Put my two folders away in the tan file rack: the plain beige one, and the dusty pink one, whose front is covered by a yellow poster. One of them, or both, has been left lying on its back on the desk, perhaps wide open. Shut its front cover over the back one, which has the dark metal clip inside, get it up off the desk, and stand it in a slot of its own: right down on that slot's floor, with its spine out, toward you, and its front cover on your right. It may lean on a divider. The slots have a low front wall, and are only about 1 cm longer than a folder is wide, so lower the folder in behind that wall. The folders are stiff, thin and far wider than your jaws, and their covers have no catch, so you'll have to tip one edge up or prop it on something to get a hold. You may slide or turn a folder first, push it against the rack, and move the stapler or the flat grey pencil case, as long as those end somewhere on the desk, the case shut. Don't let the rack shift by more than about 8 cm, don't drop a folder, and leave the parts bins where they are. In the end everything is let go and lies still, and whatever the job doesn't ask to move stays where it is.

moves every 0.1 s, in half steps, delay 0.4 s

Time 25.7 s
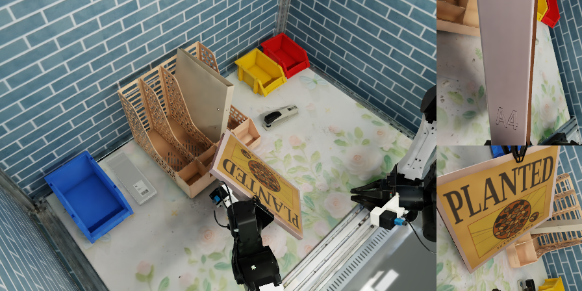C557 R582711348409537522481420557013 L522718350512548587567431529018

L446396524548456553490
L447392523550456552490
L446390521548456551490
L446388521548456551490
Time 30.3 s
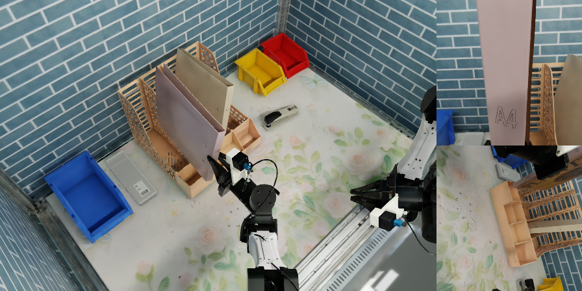C557 R582712348410537522481419556013 L495704378435483574575505567018

L461500549511504503490
L458500549513504505490
L465498539514504503490
L468522530508504500490
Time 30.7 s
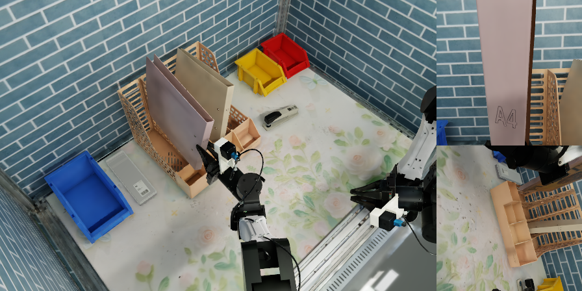C557 R582712348410537522481419556013 L486706387434481573574505568018

L475542526503504497490
L478542524
L475556521493502490490
L480564517486502483490
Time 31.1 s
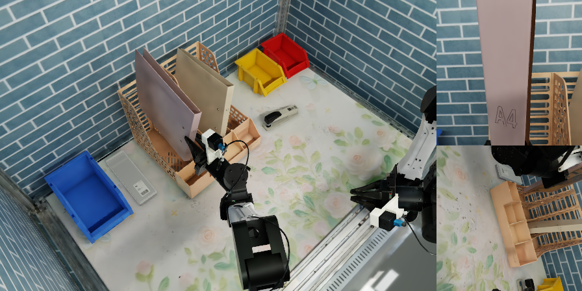C557 R582712348410537522481419556013 L479709394434478572573505568018

L480566517485502478490
L473564521479502470490
L466564525475502463490
L469558516485500467490
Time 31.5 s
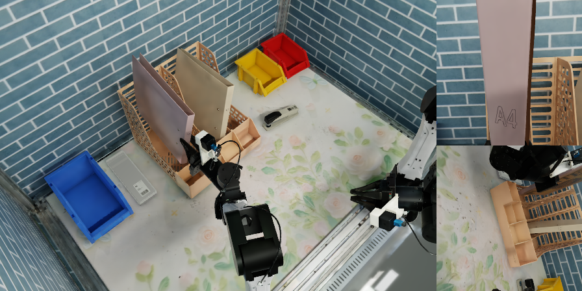C557 R582712348410537522481419556013 L476716397434483574574506567018

L474552505499500476490
L486556497506500483490
L490562496507500487490
L495554491507500490490
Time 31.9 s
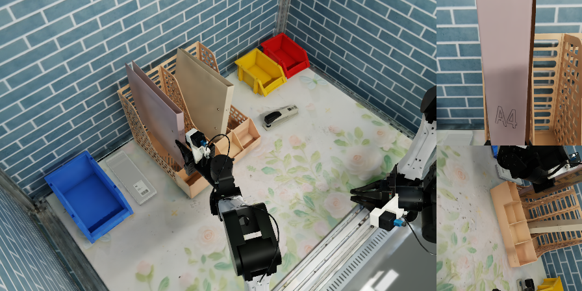C557 R582712348410537522481419556013 L470724401433500575575501567018

L495554486504498493490
L493546484503498494490
L493540484504496496490
L496534484504496496490
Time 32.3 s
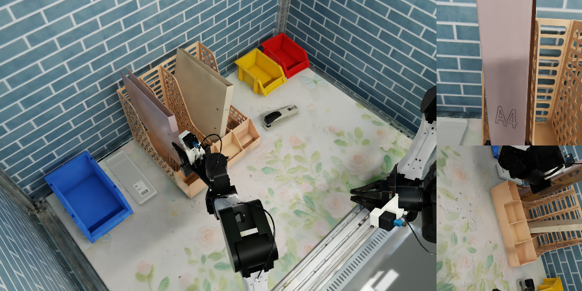C557 R582712348410537522481419556013 L469729402434502575575495566018

L496534484
L498532483
L499532484501496499490
L499530484
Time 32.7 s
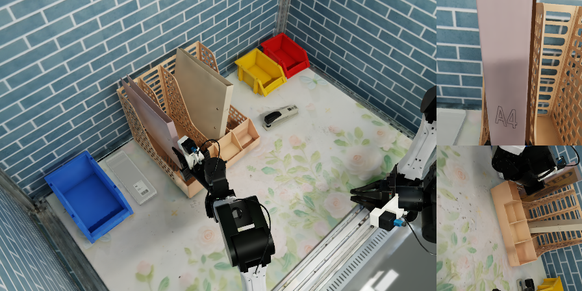C557 R582712348410537522481419556013 L468734401434503575575493566018

L497526486
L497524486
L497524486
L497522486
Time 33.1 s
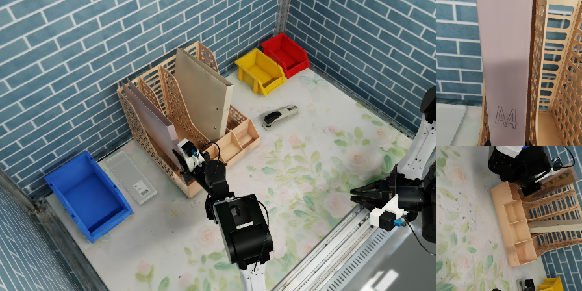C557 R582712348410537522481419556013 L468736401434503575575493566018

L499522484
L499520487
L497520491
L497520494493498498490
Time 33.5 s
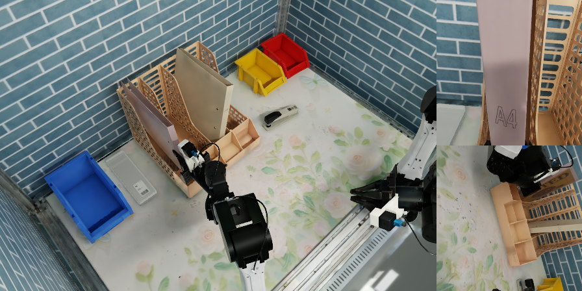C557 R582712348410537522481419556013 L468737401434502575575492566018

L499520496493498498490
L497520497493500498490
L499520499493500498490
L499518499493500498490
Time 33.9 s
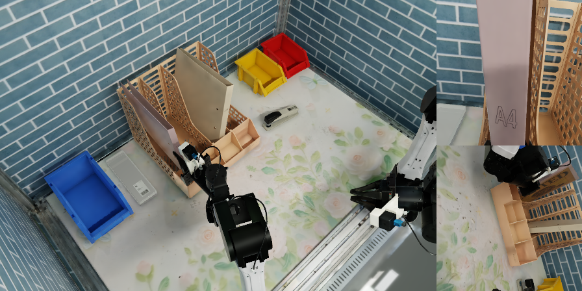C557 R582712348410537522481419556013 L468737400434500575575491566018

L499518499493500498490
L499518499492500497490
L499518499493500498490
L499518499493500498490
